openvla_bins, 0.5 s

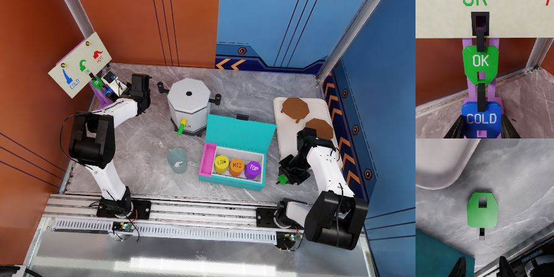R 303 154 878, -14 53 84, 56 74 -37, 31. L -401 -190 931, -85 -27 45, 46 -78 41, 37. Camera 913, 2 -46 -89

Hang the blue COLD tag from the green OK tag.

128 128 128 128 128 128 90 120 127 132 128 128 128 91
